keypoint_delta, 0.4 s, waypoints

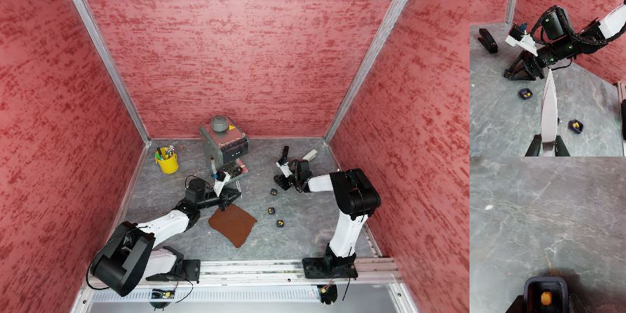R 244 853 562, -43 72 55, 79 0 61, 30. L 17 693 386, 91 21 37, 42 -35 -84, 8. Camera 870, 1 77 64, 100 -1 0

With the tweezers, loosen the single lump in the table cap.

R478451471497496498478500487 L500500500497503507504497493
